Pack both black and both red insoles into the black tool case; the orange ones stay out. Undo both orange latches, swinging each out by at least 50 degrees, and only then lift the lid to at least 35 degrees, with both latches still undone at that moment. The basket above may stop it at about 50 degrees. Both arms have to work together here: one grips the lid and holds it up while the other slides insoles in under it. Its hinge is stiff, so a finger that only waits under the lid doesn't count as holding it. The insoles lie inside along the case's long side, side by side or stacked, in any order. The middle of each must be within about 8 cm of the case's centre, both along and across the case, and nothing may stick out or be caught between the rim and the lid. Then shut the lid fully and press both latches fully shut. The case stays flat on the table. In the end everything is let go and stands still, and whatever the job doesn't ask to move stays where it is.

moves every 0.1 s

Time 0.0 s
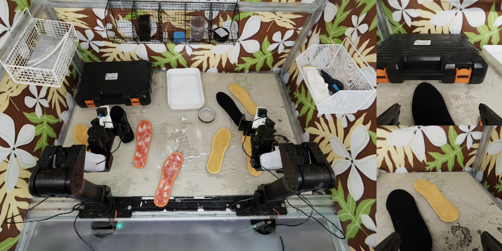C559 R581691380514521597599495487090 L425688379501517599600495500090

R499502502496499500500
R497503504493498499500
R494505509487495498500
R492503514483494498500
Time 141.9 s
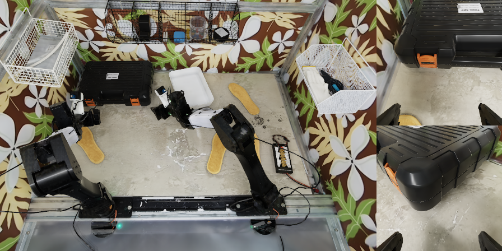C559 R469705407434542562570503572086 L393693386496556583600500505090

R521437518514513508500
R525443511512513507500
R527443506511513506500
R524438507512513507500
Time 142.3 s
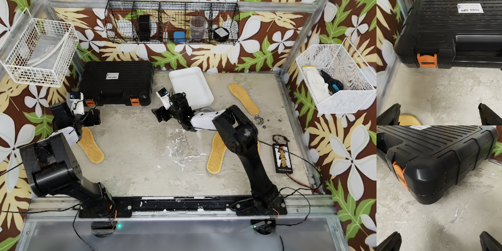C559 R471704403434542562570503572088 L393693387496556583600500505090

R522436511513513507500
R521440515513513507500
R522444517512514507500
R522448517511514506500
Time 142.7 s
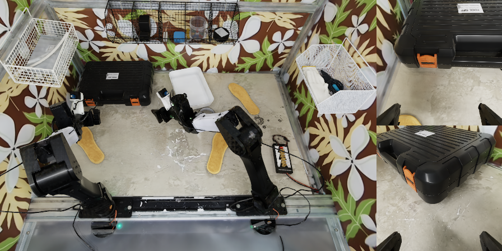C559 R472700400434541563570503572088 L393693387496556583600500505090

R522448516511514506500
R522447516512513506500
R522446516512513507500
R521447519512513507500
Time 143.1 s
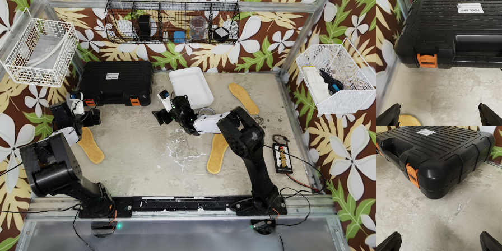C559 R473700397434541563570503572088 L393693387496556583600500505090

R519448521512513507500
R518449523511513507500
R518450523511513506500
R519450523511513506500
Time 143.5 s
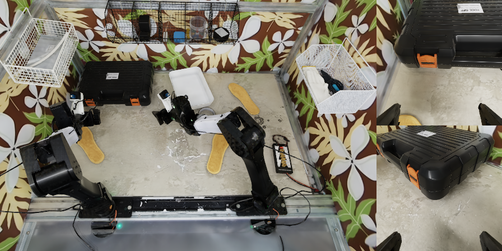C559 R473699397434540563570503571088 L393693387496556583600500505090

R519451523511513506500
R518454521510512506500
R515465518508510504500
R513483514505508502500
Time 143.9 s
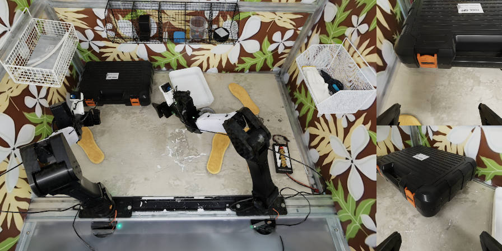C559 R475686401436530571574501567088 L393693387496556583600500505090

R509498509501506500500
R505505505499503499500
R501506501
R499506500
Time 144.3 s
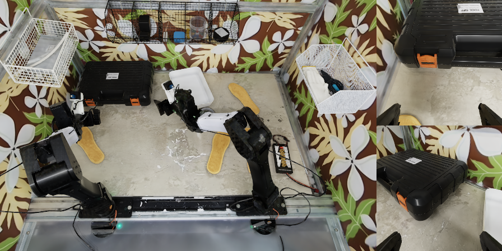C559 R477685403439529574577500563088 L393693387496556583600500505090

R499506499
R499506499
R499505499
R499505499
R499505499
R499505500
R499504500
R499503500
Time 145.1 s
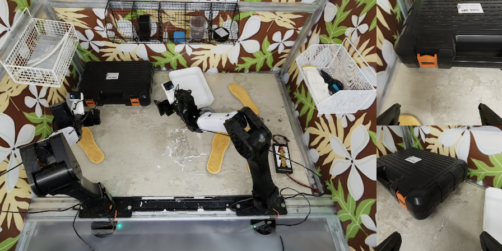C559 R477686403439530574577500563088 L393693387496556583600500505090

R499503500
R499502500
R499502500
R499502500
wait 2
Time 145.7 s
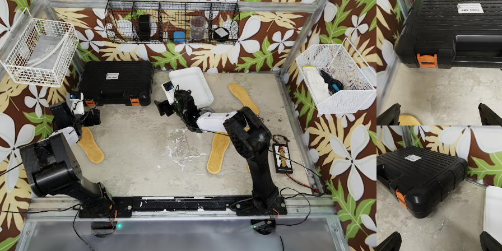C559 R477687403440531574577500563088 L393693387496556583600500505090

hold
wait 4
R505499501499501499492
R510500503497502498492
R522499506492505496481
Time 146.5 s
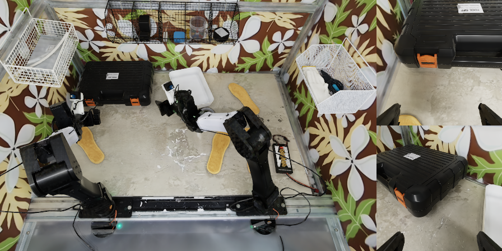C559 R478688403441533573578500563078 L393693387496556583600500505090

R533497510488507494485
R542491511485509493479
R546484511485510492486
R535480505488507495492
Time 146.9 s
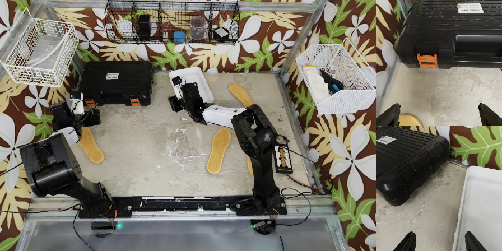C559 R490690409451548573584502554054 L393693387496556583600500505090

R535485503487507494500
R539493502484507492500
R535495500485506493500
R539496503485506493493
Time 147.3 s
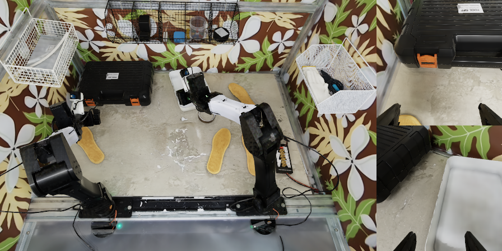C559 R501689412461561569588503547052 L393693387496556583600500505090

R541499503485506493493
R539499503485506493500
R540505505485506492493
R541515504483506491493
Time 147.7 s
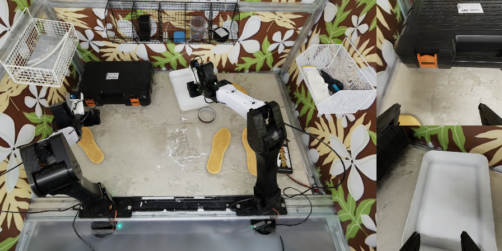C559 R513685418469569566592504539043 L393693387496556583600500505090

R541524504481505491495
R541530503480505490500
R538527501482504491500
R532522498484502492500
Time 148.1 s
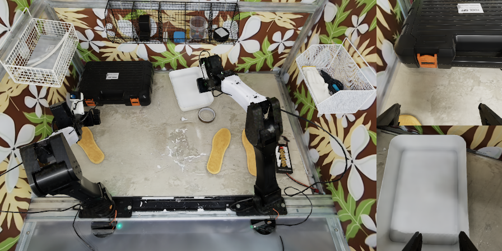C559 R525690423480580557595503530040 L393693387496556583600500505090

R522517495487500494500
R518513495489500495500
R515512494491499495500
R514512495491499495500
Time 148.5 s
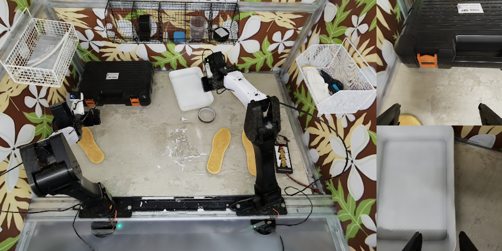C559 R531693424484585551596502528040 L393693387496556583600500505090

R513511495492499496500
R512510496493499496500
R510510495494499496500
R509509496494499496500
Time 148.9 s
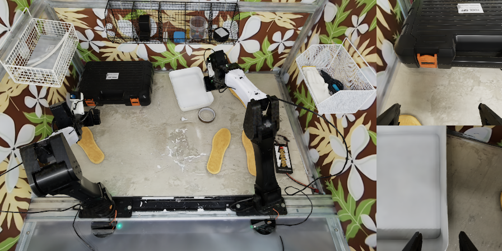C559 R534694425486587548597501526040 L393693387496556583600500505090

R509509496494499497500
R510508497494499497500
R509508495495499497500
R506507494496499497500
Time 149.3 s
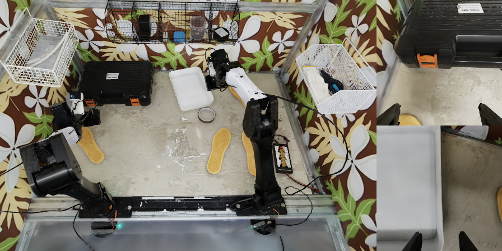C559 R536695426487588546597501525040 L393693387496556583600500505090

R504506493496498497500
R502506493497498498500
R502506494497498498500
R502505494497498498500
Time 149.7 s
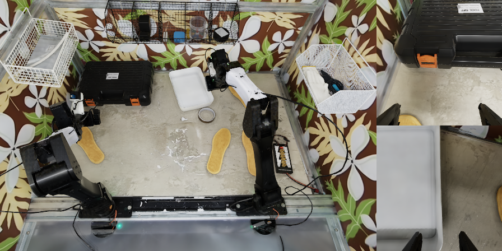C559 R536695425488588545597501525040 L393693387496556583600500505090

R502505494497498498500
R502505495498499498500
R501504497
R501503498
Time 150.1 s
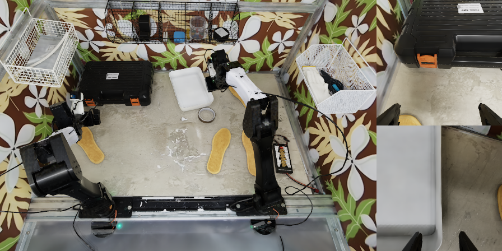C559 R536696424488589543596500527040 L393693387496556583600500505090

R500502499
hold
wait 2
R500510500500500500495
R500518500500500500495
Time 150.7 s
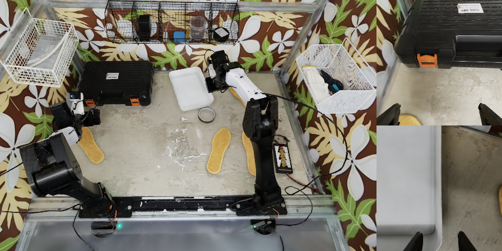C559 R536698424489590542596500527037 L393693387496556583600500505090

R500525500500500500494
R499523504502500501494
R498518508504500502494
R497516509505500502494
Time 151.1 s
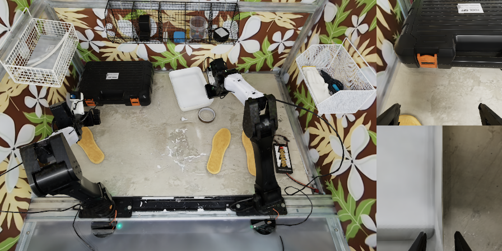C559 R537707422489591540596500527029 L393693387496556583600500505090

R497509509504500502494
R497504509504500501494
R497499509504500501494
R498497507503500501494
